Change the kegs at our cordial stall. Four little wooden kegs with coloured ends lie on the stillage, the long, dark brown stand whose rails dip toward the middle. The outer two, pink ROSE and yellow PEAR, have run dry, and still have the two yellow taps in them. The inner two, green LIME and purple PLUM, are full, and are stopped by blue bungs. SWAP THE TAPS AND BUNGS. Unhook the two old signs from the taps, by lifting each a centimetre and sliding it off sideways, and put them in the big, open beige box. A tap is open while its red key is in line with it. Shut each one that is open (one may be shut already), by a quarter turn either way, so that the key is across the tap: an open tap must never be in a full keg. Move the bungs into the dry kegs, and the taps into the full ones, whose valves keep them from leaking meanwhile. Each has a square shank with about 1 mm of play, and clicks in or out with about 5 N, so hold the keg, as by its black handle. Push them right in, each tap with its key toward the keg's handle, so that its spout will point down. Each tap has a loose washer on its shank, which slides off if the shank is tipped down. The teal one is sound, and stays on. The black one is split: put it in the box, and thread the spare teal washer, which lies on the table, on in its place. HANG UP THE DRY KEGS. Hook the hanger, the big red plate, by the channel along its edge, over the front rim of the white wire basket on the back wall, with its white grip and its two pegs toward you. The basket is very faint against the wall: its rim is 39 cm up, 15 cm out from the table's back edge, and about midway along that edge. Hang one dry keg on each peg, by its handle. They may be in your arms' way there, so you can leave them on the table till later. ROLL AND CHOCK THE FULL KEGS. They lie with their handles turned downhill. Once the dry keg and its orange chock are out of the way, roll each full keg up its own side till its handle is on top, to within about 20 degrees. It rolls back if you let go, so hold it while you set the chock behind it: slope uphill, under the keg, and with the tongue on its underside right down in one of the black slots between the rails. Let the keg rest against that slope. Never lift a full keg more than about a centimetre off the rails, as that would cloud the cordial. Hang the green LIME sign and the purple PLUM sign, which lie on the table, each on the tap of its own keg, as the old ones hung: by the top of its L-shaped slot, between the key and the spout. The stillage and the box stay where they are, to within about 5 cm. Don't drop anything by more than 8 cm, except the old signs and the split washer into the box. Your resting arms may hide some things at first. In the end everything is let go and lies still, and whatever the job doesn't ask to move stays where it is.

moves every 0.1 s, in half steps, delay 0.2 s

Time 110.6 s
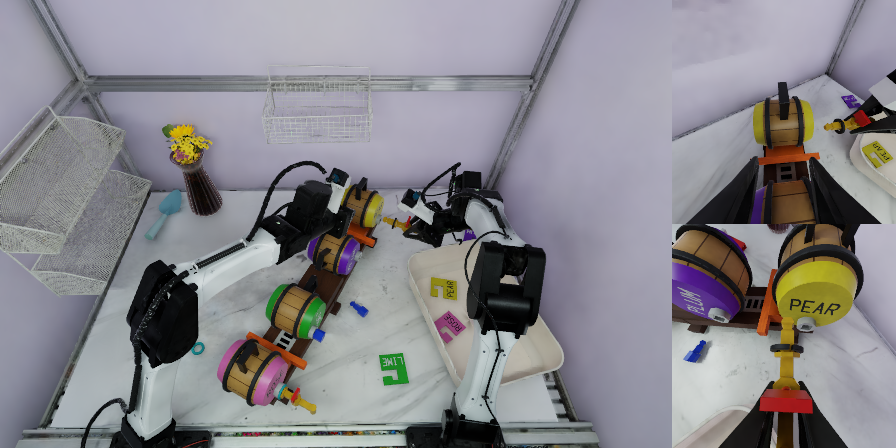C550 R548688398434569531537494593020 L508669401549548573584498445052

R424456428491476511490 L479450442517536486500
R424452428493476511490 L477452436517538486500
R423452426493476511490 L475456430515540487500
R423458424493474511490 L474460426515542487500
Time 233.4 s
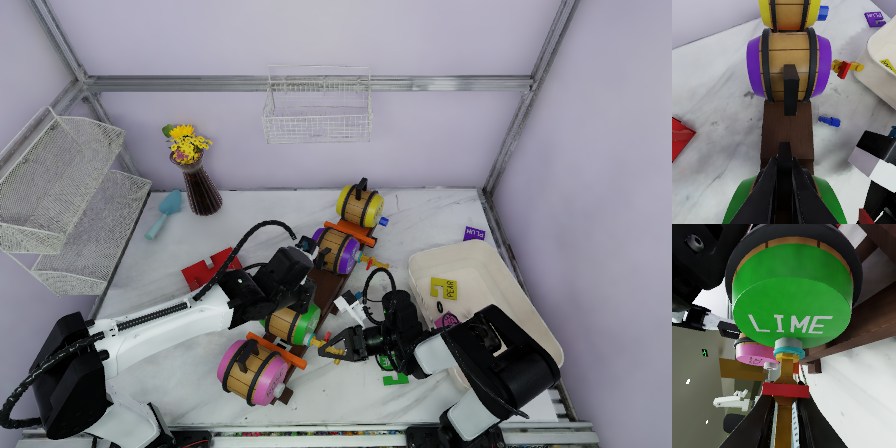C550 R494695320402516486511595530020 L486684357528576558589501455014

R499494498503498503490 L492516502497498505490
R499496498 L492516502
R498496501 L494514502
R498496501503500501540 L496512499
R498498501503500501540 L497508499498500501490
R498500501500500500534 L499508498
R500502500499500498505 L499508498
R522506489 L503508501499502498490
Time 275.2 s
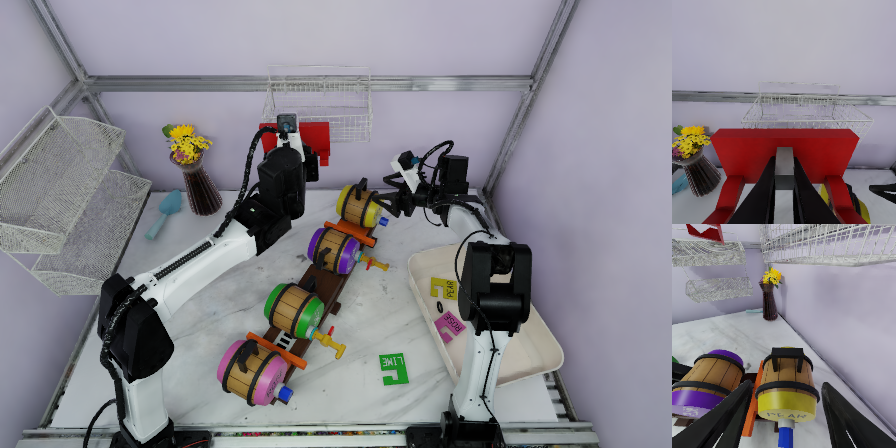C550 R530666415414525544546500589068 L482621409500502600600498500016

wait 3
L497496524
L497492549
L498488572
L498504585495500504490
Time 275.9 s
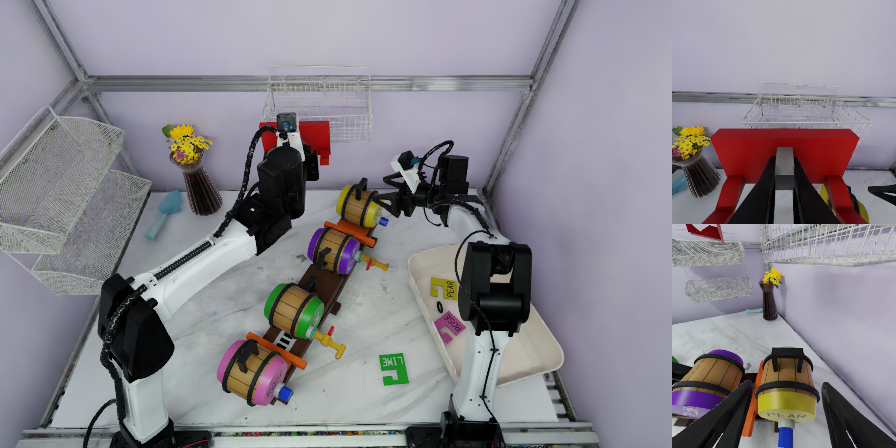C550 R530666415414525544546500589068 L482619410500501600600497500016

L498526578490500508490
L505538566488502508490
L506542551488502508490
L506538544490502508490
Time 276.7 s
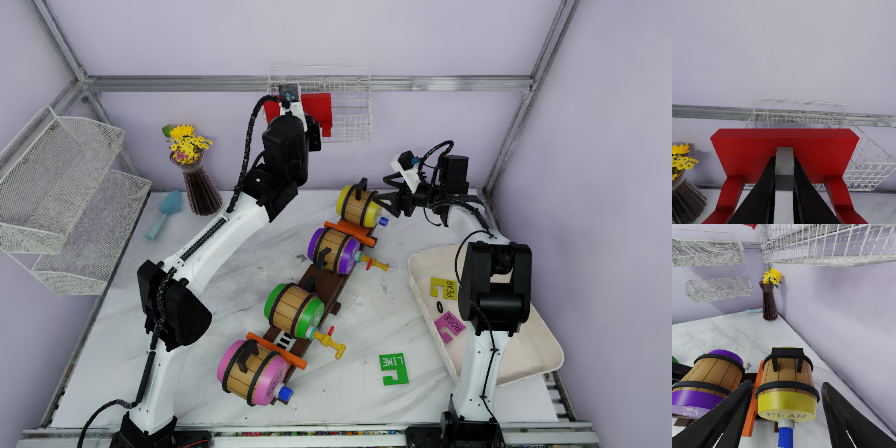C550 R530666415414525544546500589068 L482615426500498600600495500016

L499560517491502505490
L501562515493502504490
L497546509
L491524505
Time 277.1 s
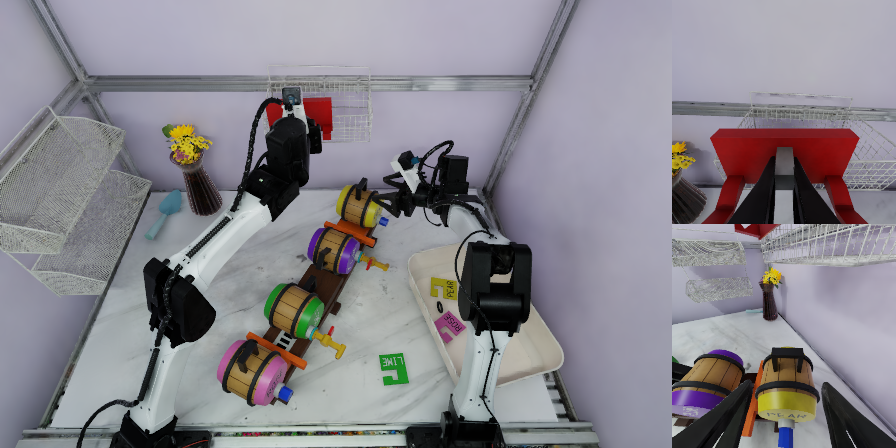C550 R530666415414525544546500589068 L483621428500501600600497500016

L489522506
L489524504
L489524504
L489524504
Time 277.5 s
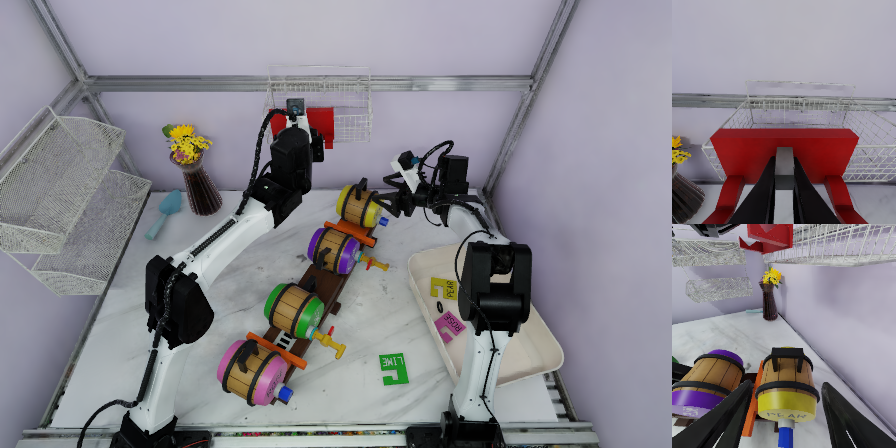C550 R530666415414525544546500589068 L484626428500501600600498500016

L489516504
L489516504
L488518502
L488520502
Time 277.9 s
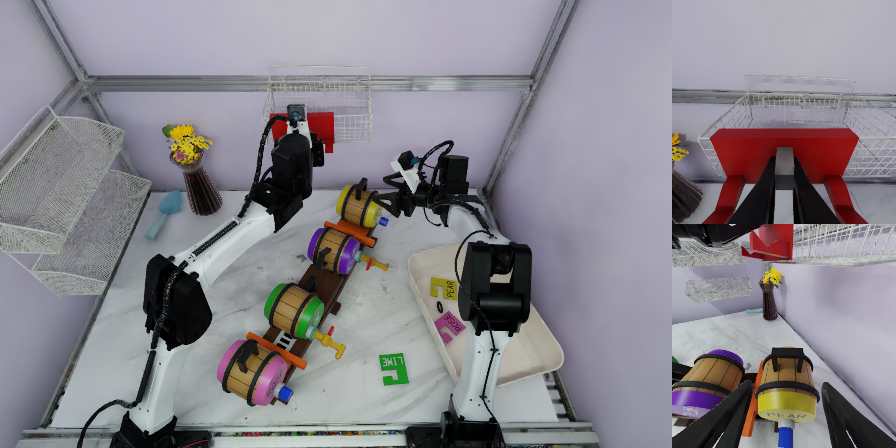C550 R530666415414525544546500589068 L484628428500501600600497500016

L488518502
L489520504492498502490
L489520504492498502490
L489520504492498502490
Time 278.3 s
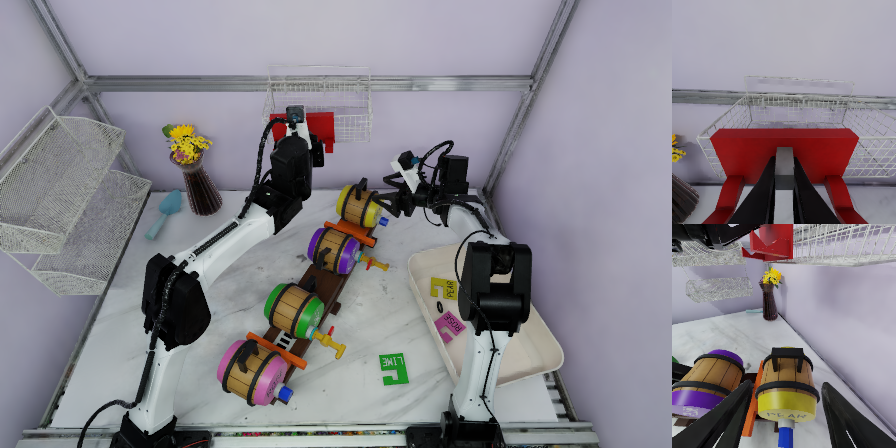C550 R530666415414525544546500589068 L484628428501499600600496499016

L489520504492498502490
L489520504492498502490
L489520504492498502490
L489520504492498502490
L490518503492498502490
L492518502494498502490
L495518504
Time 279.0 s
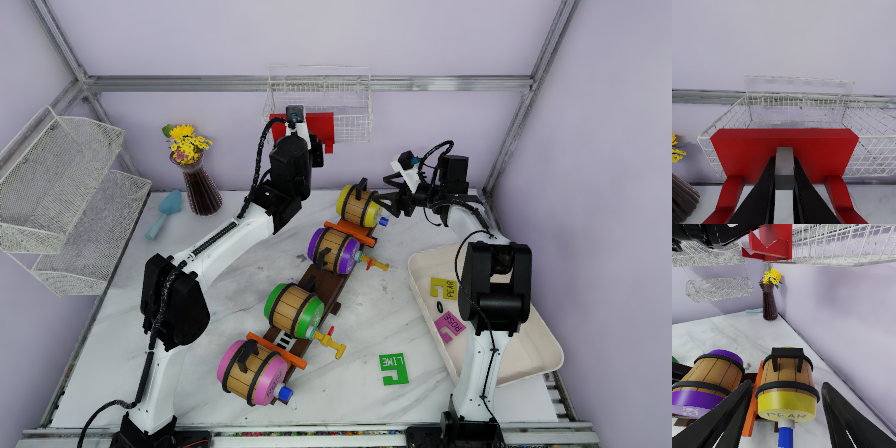C550 R530666415414525544546500589068 L484629428501499600600497499016

L497518503
L501516504
L503516503
L501516504
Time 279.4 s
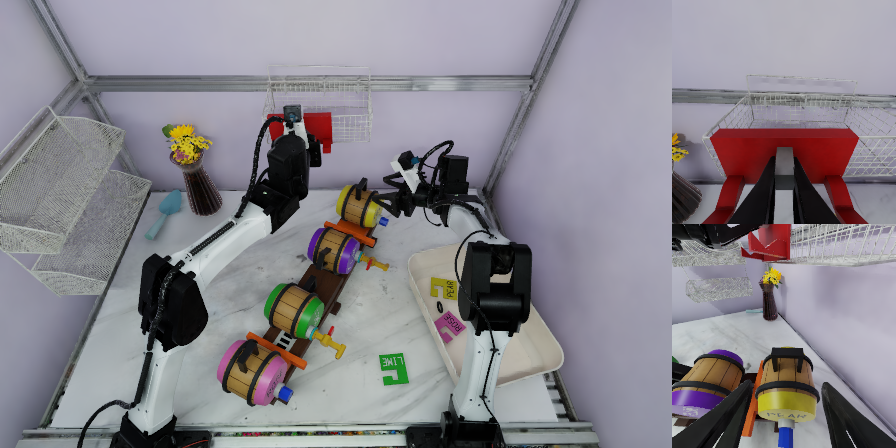C550 R530666415414525544546500589068 L483629428501500600600497499016

L501516504
L501516504
L501516504
L501514504
L501514504
L501514504
L501514504
L501514502
L501514502
L501514502
L501508502
L498502501500500500490
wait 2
L500502500500500500527
L500504500498500501527
L500498500500500500521
L505466496510504499500
L508444491515504495500
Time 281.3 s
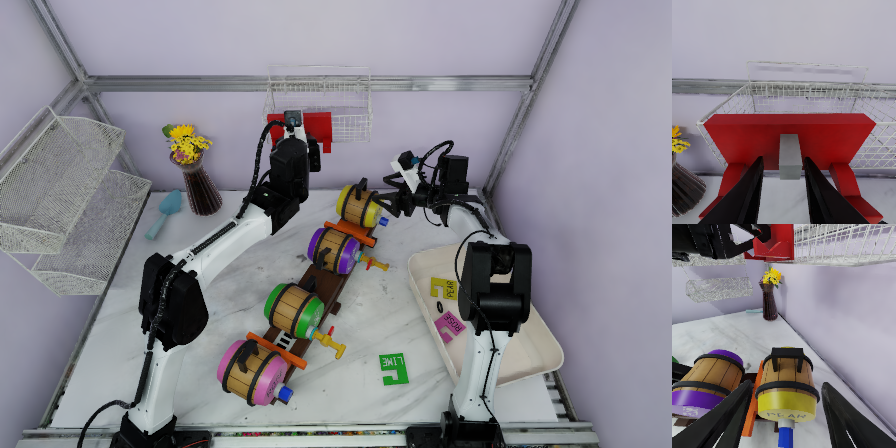C550 R530666415414525544546500589068 L481636429499507600600499501042

L508442491515504495500
R482506510 L507444462515504495500
R463512521 L504448434513504496500
R469512521 L499458406510506497526
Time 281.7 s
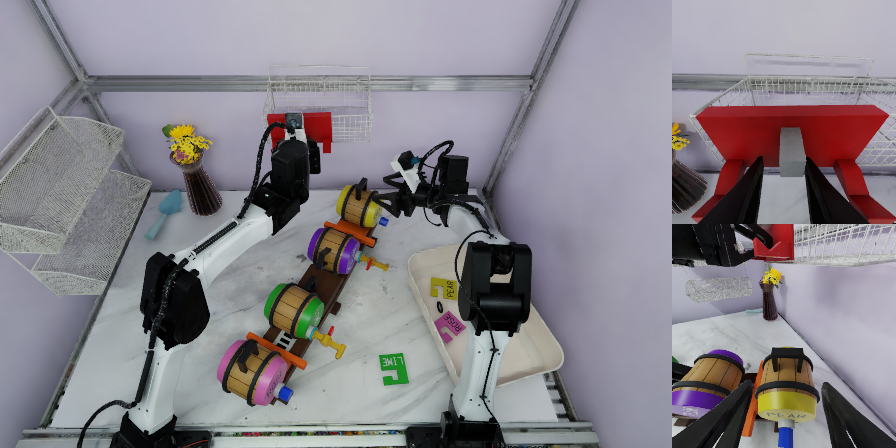C550 R530666415414525544546500589068 L481636429499506600600498501042

R475508513 L499452393511508496526
R489500506 L490454394511518494514
R500496506 L482464401510524497500
R502496506 L486472431506522498500
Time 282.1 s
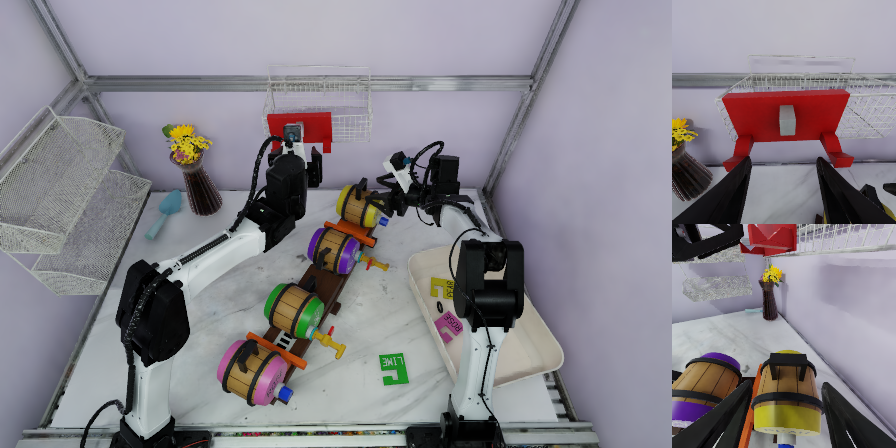C550 R526668417414525544545500589068 L481635415503506600600499497067

R501496504 L491474434506528498500
R501498504 L493480427503536501500
L492492423499536504500
L488476418501540502500
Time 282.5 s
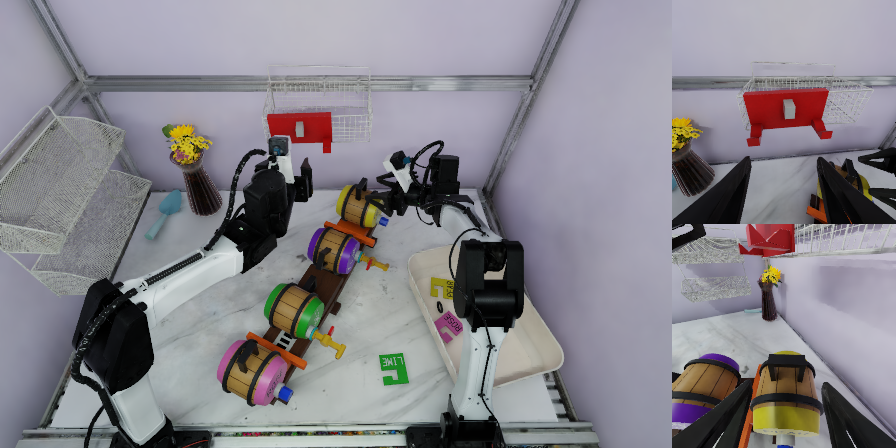C550 R526667417414525544546500589068 L478634405513505599599499487068

L487474414501542502500
L490488417497540505500
L491494415496542508500
L494500411493546511500
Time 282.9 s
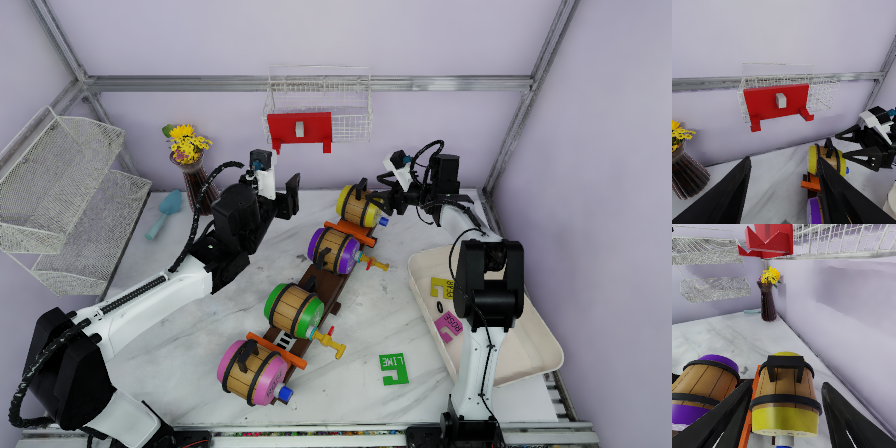C550 R526667417414525545546500589068 L475631393530505595595499470068

L493508416491542511500
L494506410491544511500
L494510405491546511500
L494516411491544511500
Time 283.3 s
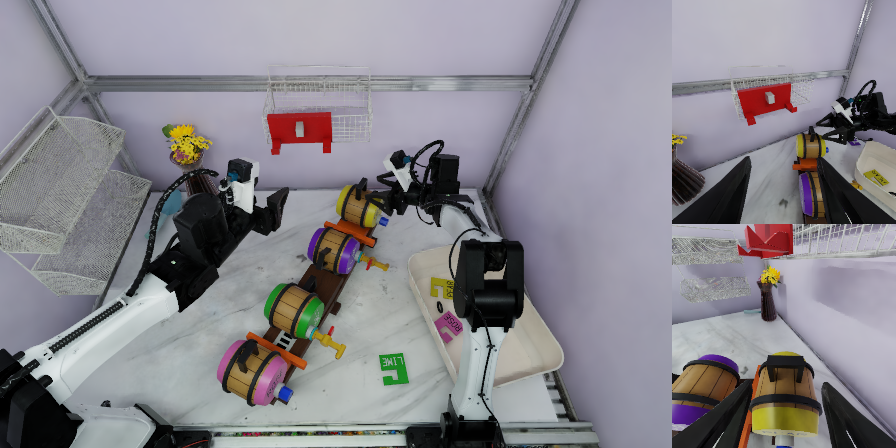C550 R526667417414525545546500589068 L471628379548507587587501452068

L495520407489546512500
L495524403489548512500
L497528408489544510500
L496532404489546510500
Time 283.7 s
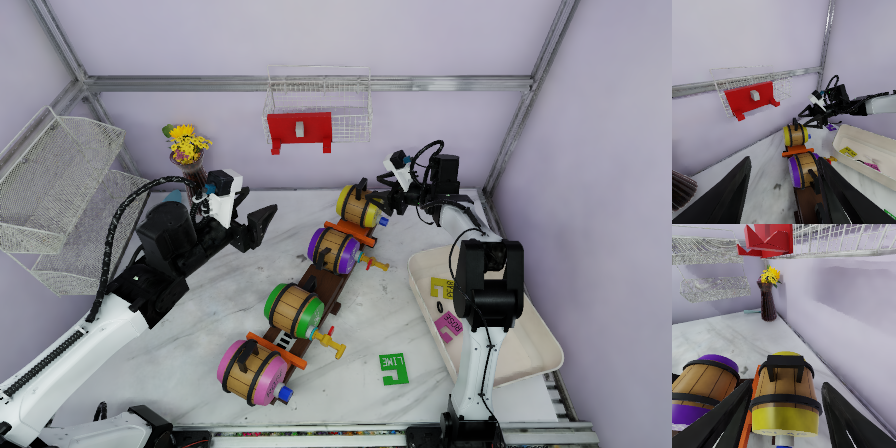C550 R526667417414525545546500589068 L468627369562509578578503438068

L495538401489548510500
L492542406489544510500
L495546401489546510500
L494552399489548510500
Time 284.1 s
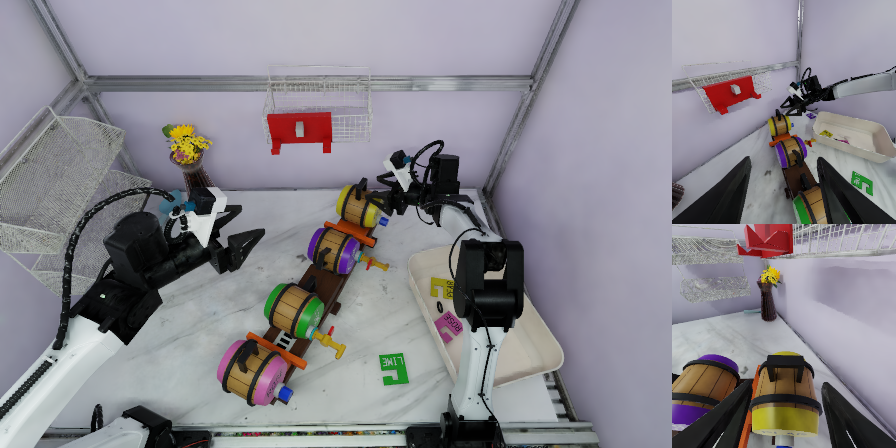C550 R526667417414525545546500589068 L464629355576514564564503423068

L493556401489546510500
L493564401488546508500
L495568401490546508500
L493572401489546506500
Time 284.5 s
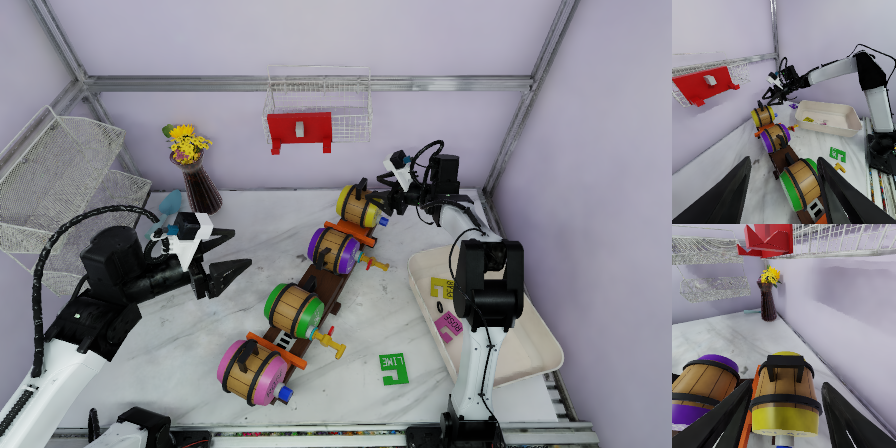C550 R526667417414525545546500589068 L461633344584518551551504414068

L499556420491538505500
L498558423490536503500
L497564421492536502500
L490576419490536503500
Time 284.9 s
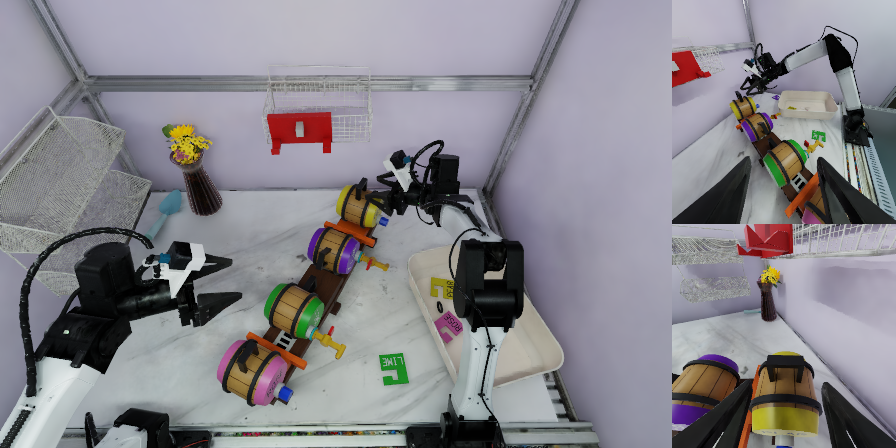C550 R526667417414525545546500589068 L459641334590523536537503407068

L492578418492536502500
L495570420494534500500
L497564425493530498500
L498554435492526496500
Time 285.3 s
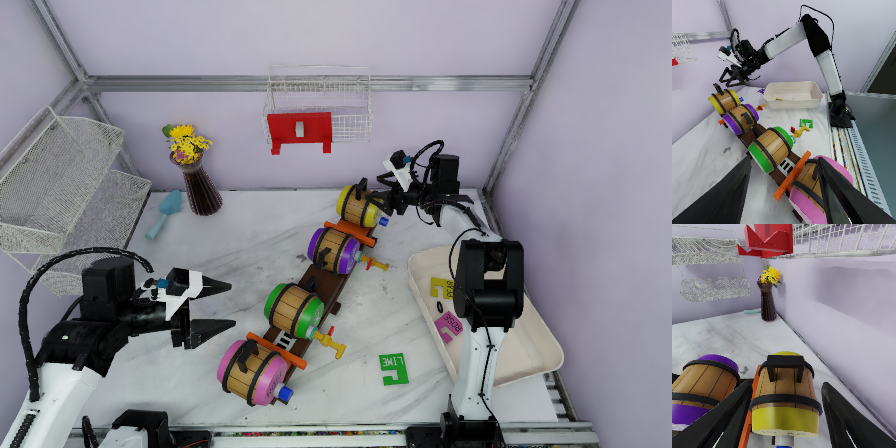C550 R526667417414525545546500589068 L457651325593527525525504403068

L499544446492522494500
L501536451492520494500
L503528457491516492500
L502520461491514492500
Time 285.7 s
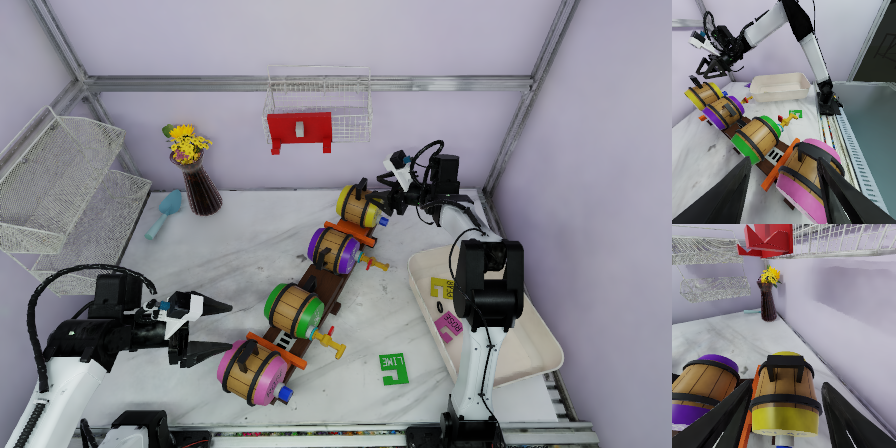C550 R526667417414525545546500589068 L455660319594530515514504401068

L501516464491512492500
L502512468491510492500
L502512468491508490500
L504510467489508491500
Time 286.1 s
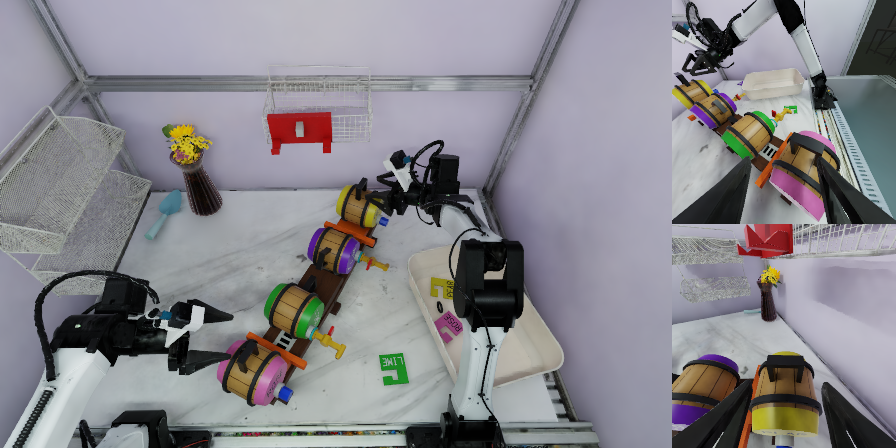C550 R526667417414525545546500589068 L455663317595531511510505401068

L503506472488506489500
L505500475488506489500
L503498478488504489500
L506496479488502489500
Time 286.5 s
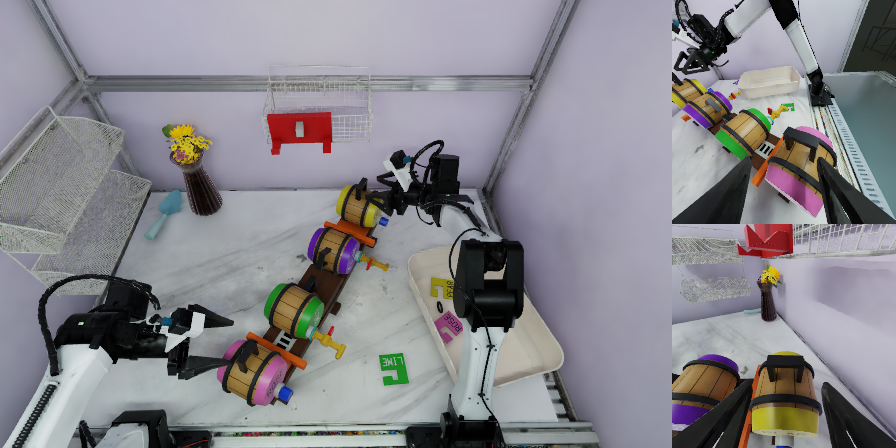C550 R526667417414525545546500589068 L455666315595531509507506400068

L506494481488502489500
L506492481488502489500
L503492484489502491500
L503494489492500494500
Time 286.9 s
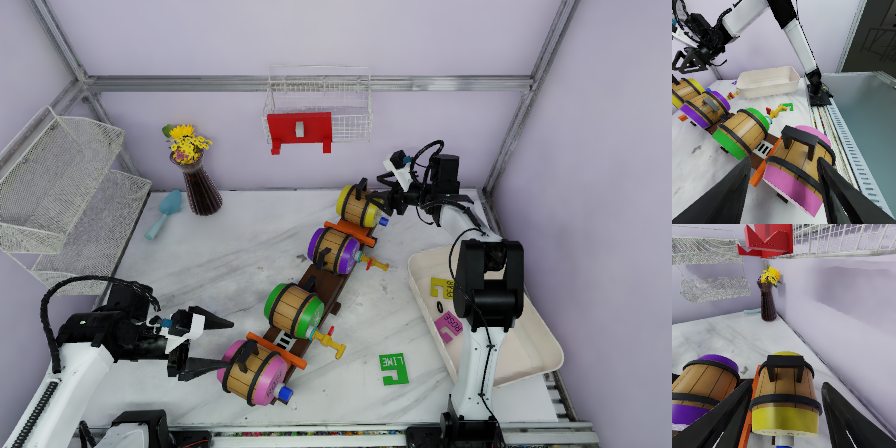C550 R526667417414525545546500589068 L455666315595530508507504400068

L501496491494500496500
hold
hold
hold
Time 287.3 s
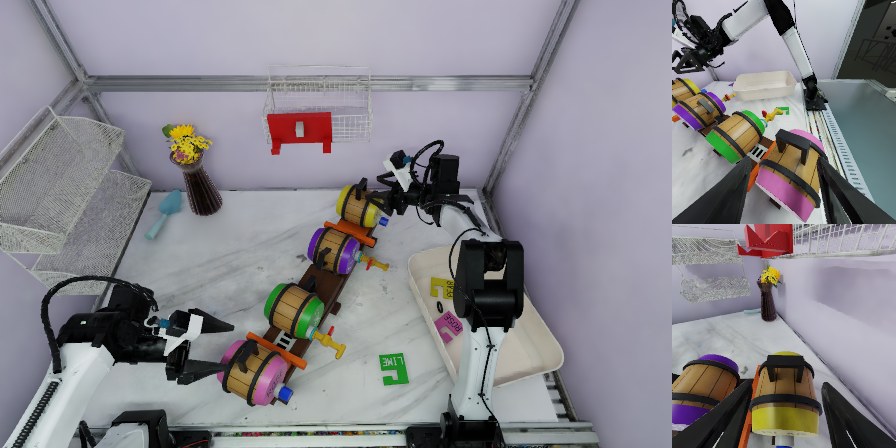C550 R526667417414525545546500589068 L455665313596527506506500400068

hold
hold
L516508497496510501500
L530512494494520500500
L537514492494524500500
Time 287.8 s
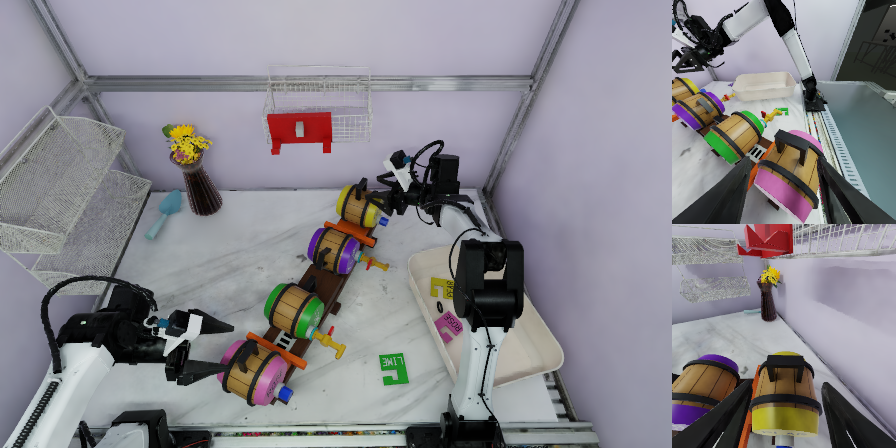C550 R526667417414525545546500589068 L455665313596527505506499400068

L526510502496516499500
L521508506497512499500
L519506506499512498500
L521506501499514498500
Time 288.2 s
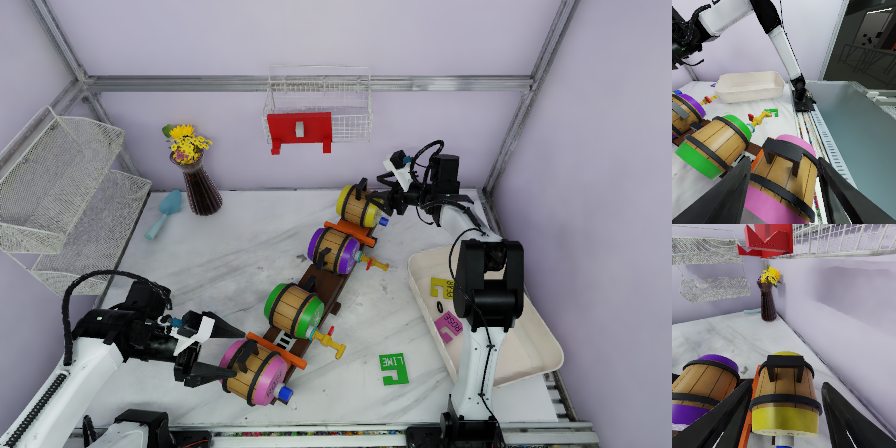C550 R526667417414525545546500589068 L460667310596526494495495400068

L521506501499512498500
L521504501501512497500
L520504502501512497500
L518502503501510497500
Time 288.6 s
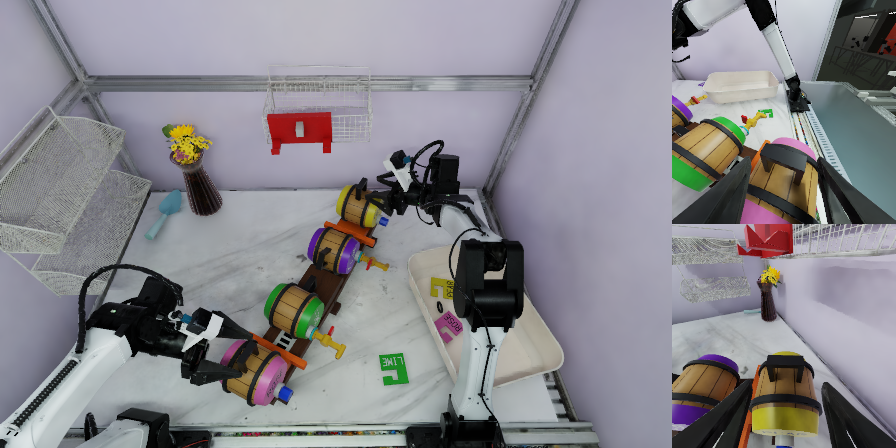C550 R526667417414525545546500589068 L463669310596526487489491401068

L514500504502508499500
L509498503
L506496504
L506496506
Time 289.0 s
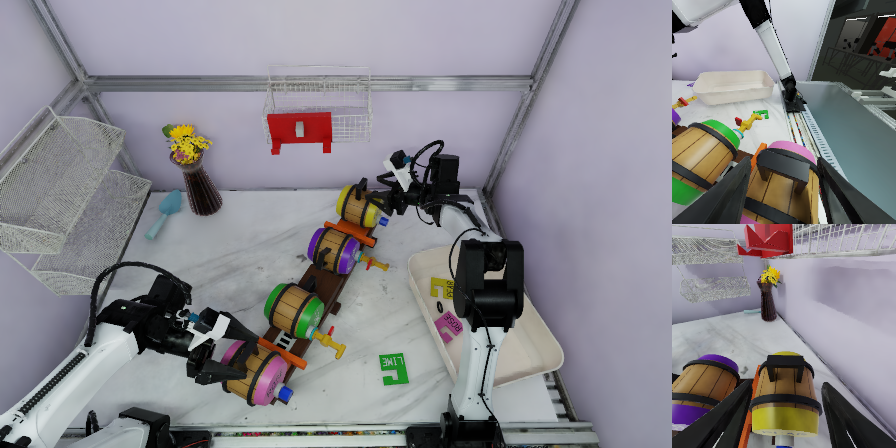C550 R526667417414525545546500589068 L465670310595525482484489402068

L506496506
L504496507
L504496505
L502494506
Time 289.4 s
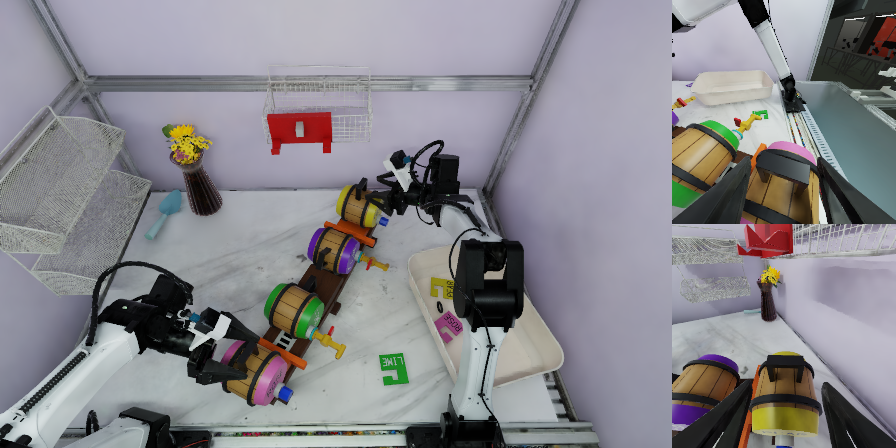C550 R526667417414525545546500589068 L465670310595525481484489402068

L501494504
L501496502
hold
hold
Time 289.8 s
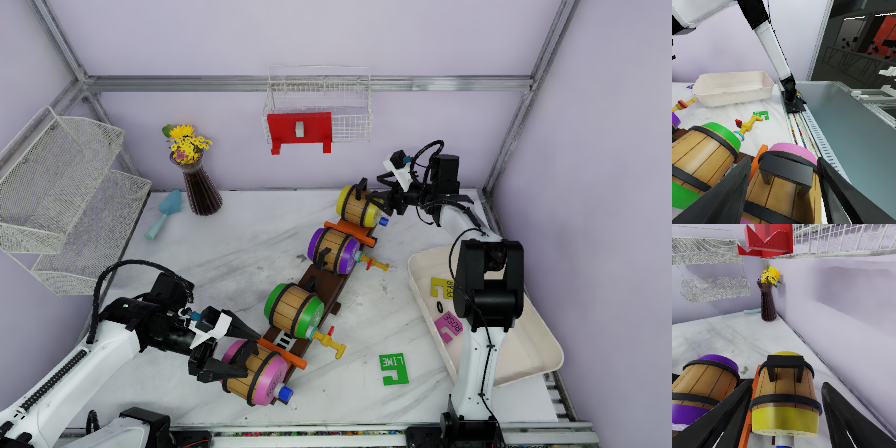C550 R526667417414525545546500589068 L465669310595525481483490402068

L500500500500500500460
L500500500500500500460
L500500500500500500460
L500500500500500500460
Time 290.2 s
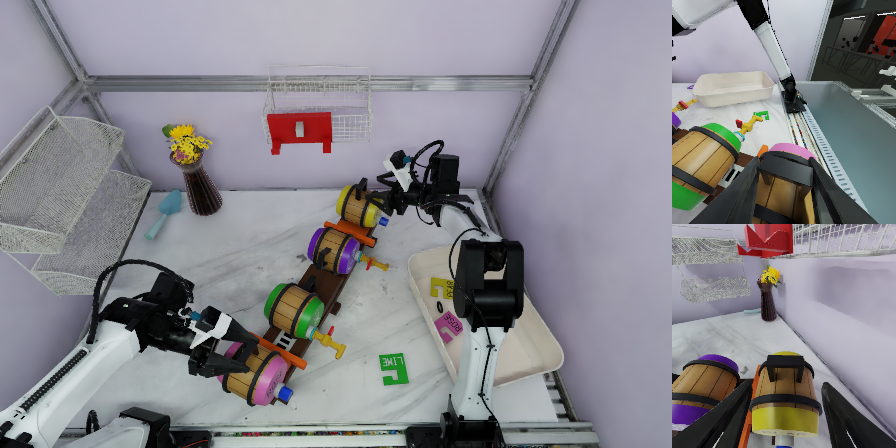C550 R526667417414525545546500589068 L465669310595525481483491402046

L500500500500500500460
L500500500500500500460
hold
hold
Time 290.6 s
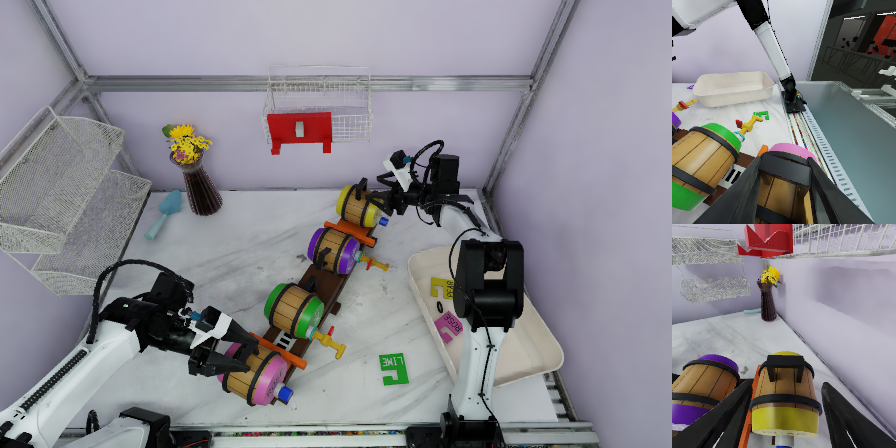C550 R526667417414525545546500589068 L465669310595525481483491402046

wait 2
L500480500
L500458500
L500438500
L501424497
L499424492
L499428490492500496490
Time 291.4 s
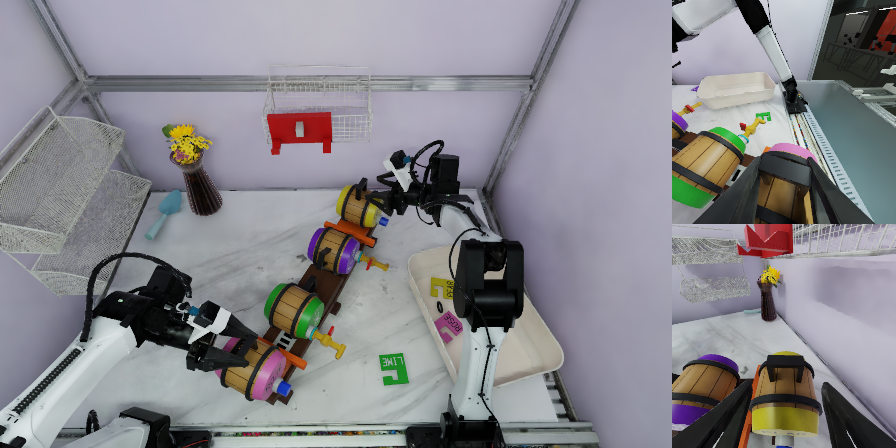C550 R526667417414525545546500589068 L465664312595527482484493402046

L499424503492492496490
L501420516493484498490
L502422539493472498490
L502422556497462497490
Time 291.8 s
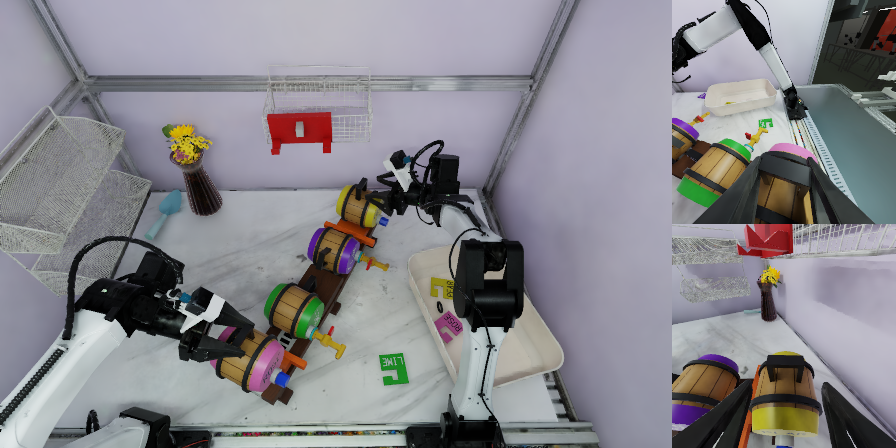C550 R526667417414525545546500589068 L465654312595527484485493401046

L504426577499454496490
L503426594501448497490
L505428604505444496490
L504428608510442497490
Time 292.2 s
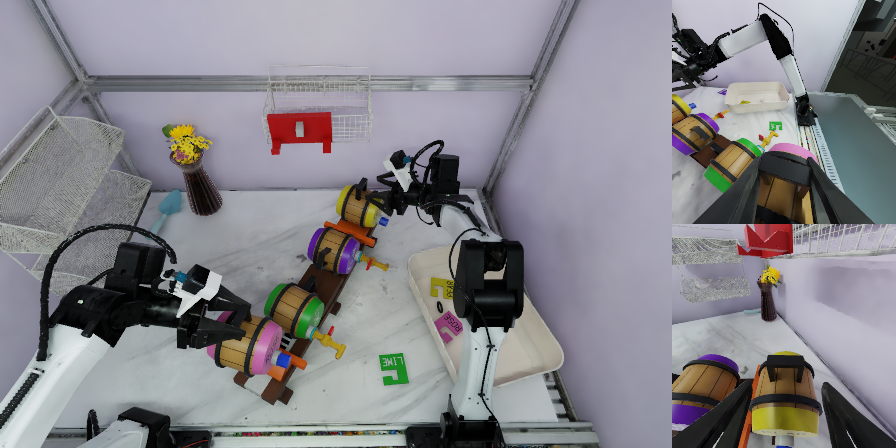C550 R526667417414525545546500589068 L466645320596529502505488401046

L504432608513442496490
L501432611518440496490
L498436616520438496490
L497440619520434496490
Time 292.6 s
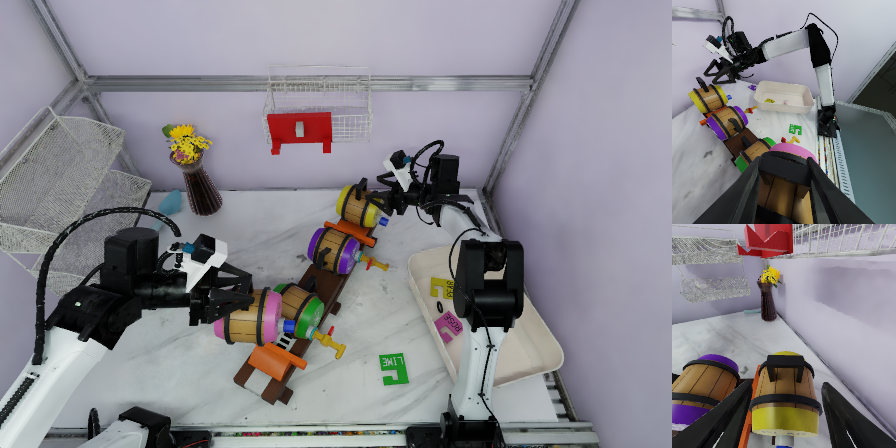C550 R526667417414525545546500589068 L467641333592532524530486406046

L493440620522434495490
L491436621526432496490
L488434624530432494490
L486430625532430494490
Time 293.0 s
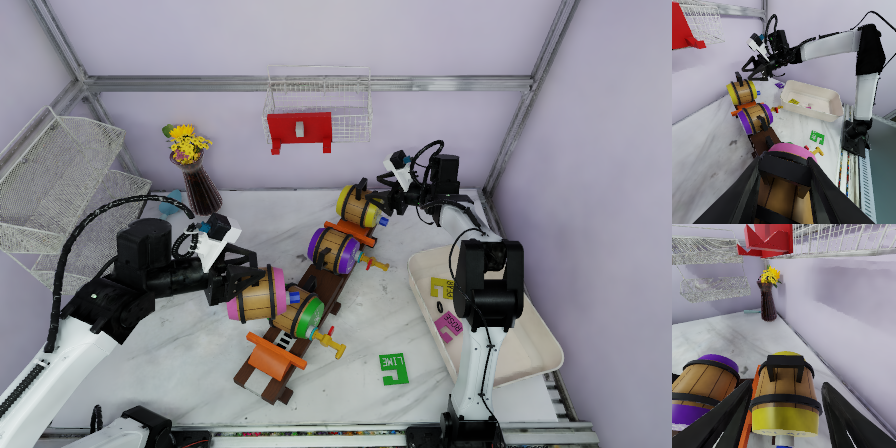C550 R526667417414525545546500589068 L468643345582538543551486415046

L484428623533430491490
L482424624535430491490
L479420623536428488490
L479416623538428488490
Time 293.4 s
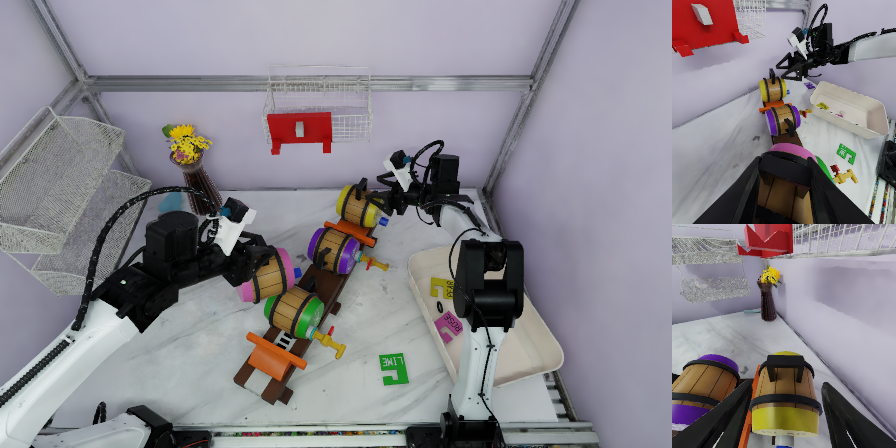C550 R526667417414525545546500589068 L469646359565543562572492431046

L478412621538428488490
L478410619539428485490
L475408618539428485490
L472408614539428485490
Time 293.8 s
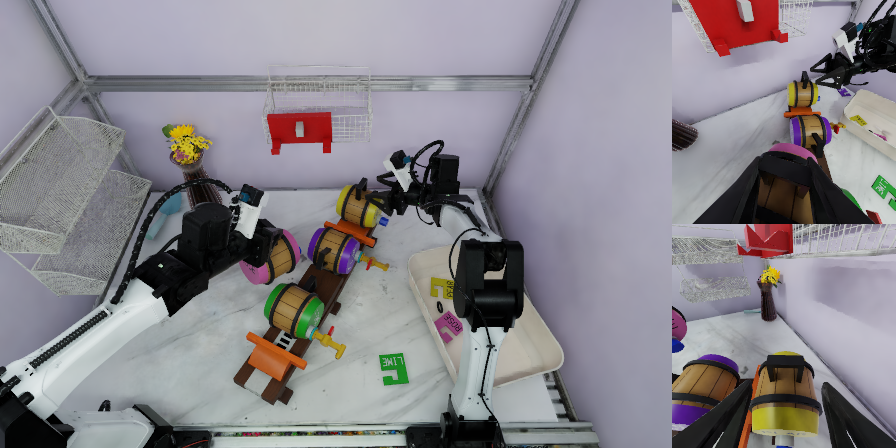C550 R526667417414525545546500589068 L470650375541545580589499455046

L471406611537428486490
L470406607537426486490
L469406605538428488490
L467410599536430488490
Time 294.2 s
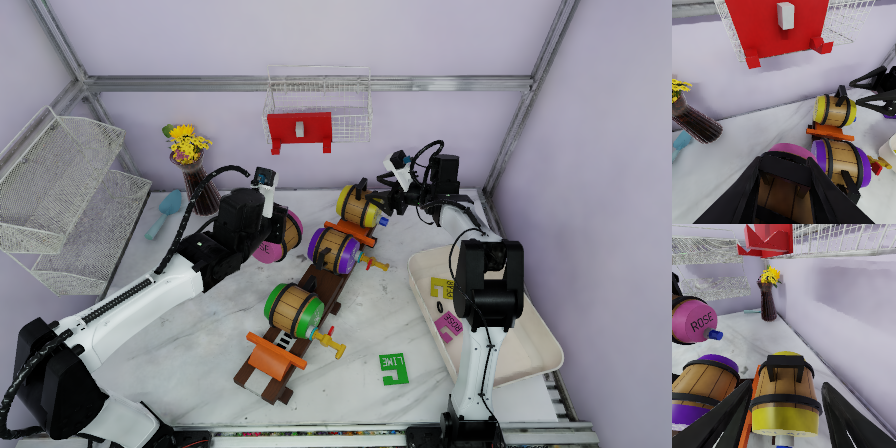C550 R526667417414525545546500589068 L470650391516542589598505480046

L466418570532444488490
L464426556528452489490
L463432548524462490490
L468432550524466490490
